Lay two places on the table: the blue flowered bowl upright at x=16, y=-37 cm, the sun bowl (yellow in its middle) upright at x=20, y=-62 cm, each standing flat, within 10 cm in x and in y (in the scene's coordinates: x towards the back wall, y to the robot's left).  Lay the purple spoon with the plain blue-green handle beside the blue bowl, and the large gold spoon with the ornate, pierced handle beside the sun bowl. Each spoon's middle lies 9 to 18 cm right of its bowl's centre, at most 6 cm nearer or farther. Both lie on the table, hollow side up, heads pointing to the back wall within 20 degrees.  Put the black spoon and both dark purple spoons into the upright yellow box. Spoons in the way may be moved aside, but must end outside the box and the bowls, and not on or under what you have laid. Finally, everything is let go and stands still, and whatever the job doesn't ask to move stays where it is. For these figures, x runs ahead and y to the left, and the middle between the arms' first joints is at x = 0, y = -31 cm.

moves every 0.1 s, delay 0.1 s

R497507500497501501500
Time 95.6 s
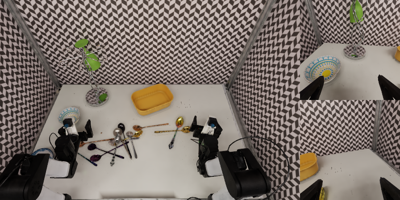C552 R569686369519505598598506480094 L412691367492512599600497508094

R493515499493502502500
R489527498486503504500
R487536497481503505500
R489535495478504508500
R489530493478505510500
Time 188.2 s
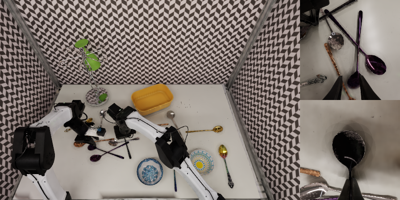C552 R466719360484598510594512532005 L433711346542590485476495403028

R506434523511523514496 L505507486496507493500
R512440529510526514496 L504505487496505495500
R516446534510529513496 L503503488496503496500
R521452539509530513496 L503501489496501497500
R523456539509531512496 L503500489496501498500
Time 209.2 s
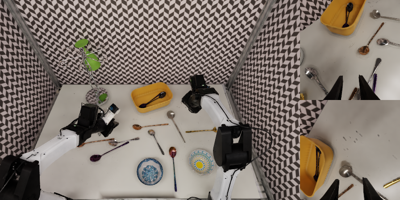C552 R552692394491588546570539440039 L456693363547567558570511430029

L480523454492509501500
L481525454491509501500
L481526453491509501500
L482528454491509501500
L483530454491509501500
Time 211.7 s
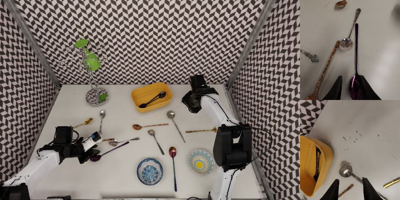C552 R552692394491588546570539440039 L438709336552577537552505415029

L504513489494502497500
L503506494497501498500
L502502497
hold
hold
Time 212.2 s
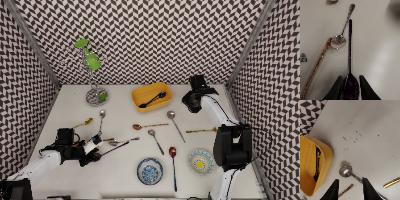C552 R552692394491588546570539440039 L439712333555577532551500414029

hold
hold
L503505503
L507509506
L510513509
L513515512500500501500
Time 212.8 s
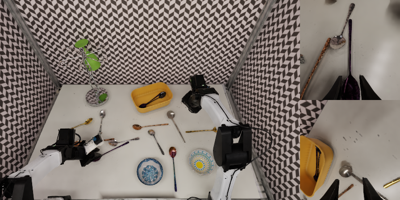C552 R552692394491588546570539440039 L441715334556577530549498413029

L511514513
L508513513502498502500
L505510512502497502500
L504509511502497502500
L504508511502497502500
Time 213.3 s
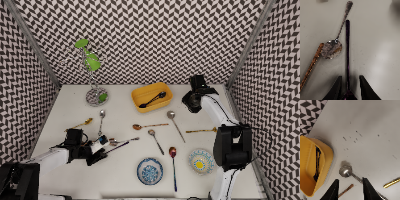C552 R552692394491588546570539440039 L445720336558576530548497413029

L503509509502497503500
L501506507501497503500
L499503506501497503500
L498502505501497503500
L498502504501498503500
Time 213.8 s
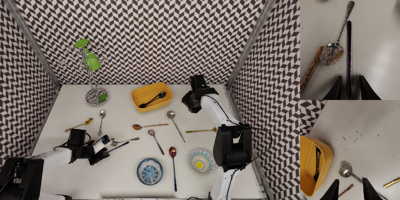C552 R552692394491588546570539440039 L446721338557576531549498413029

L498502503500498502500
L497502503500498502500
L498502502500498502471
L498502502500499502471
L499502500499500501490
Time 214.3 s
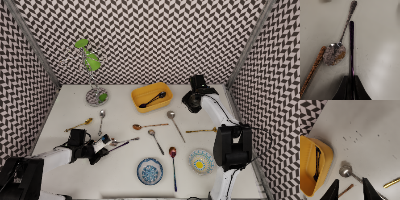C552 R552692394491588546570539440039 L446722339556576532550500414004

L499502499
L499501499
L499501499
L499497499500500501497
L499494499
L499489498501499500497
L499485497
L500476496502499499497
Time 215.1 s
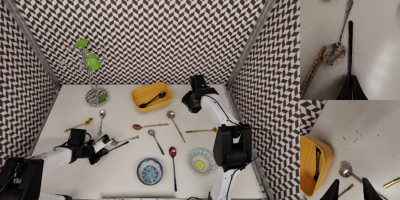C552 R552692394491588546570539440039 L446721338555577532551499414004

L501468496503499497497
L504458504507498496497
L507451512510497495497
L511449521511497494497
L514449526511496494497
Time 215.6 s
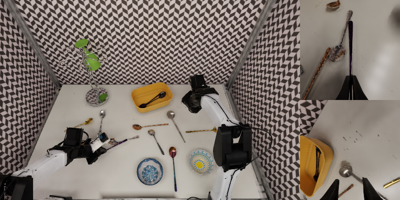C552 R552692394491588546570539440039 L446710338555575537553503415004

L517455531509495494497
L519458534509494494497
L521463538508494495497
L522468542508494495497
L524473546507494495497
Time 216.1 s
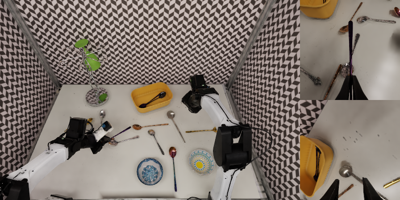C552 R552692394491588546570539440039 L454700350555571543558505419004

L525475549507493495497
L525476548507494495497
L525476548508494495497
L526477549508494495497
L526478548508494495497
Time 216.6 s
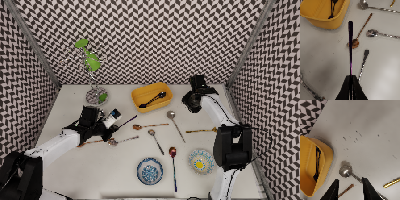C552 R552692394491588546570539440039 L462699363553571546563504422004

L527478549508495495497
L527479549508495495497
L526478548508495494497
L527479548507495494497
L527479547507495495497
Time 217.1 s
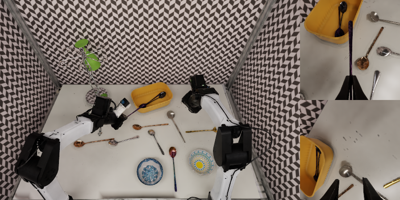C552 R552692394491588546570539440039 L472698381551570550568504426004

L527480547507495495497
L527482545506495496497
L526485543504495496497
L525487541503495496497
L525490540502495497497
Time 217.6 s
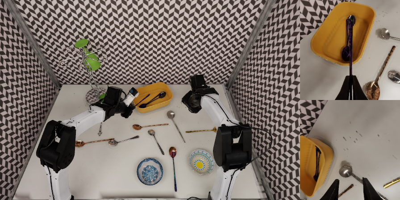C552 R552692394491588546570539440039 L481698396549568555571504430004

L525493539501495497497
L523495537501495498497
L522499534500495498497
L521502533499495499497
L520503533500495498497
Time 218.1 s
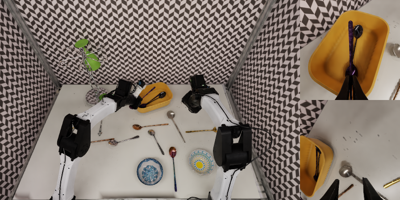C552 R552692394491588546570539440039 L491701412546569556576503435004

L519504531500495498497
L515505524501496498497
L512505520502496497497
L508505512501496497497
L507504509501496498497
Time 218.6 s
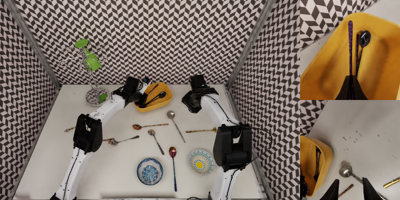C552 R552692394491588546570539440039 L495708419543570557579501439004

L506501508502497498497
L505503507501498498497
L504502507
L504499508
L505497507503500498497
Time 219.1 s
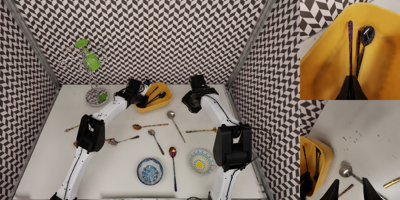C552 R552692394491588546570539440039 L495713419541572555580500440004

L505496508503500498497
L505496508503500498497
L505496508503500498497
L505497506
L505497506
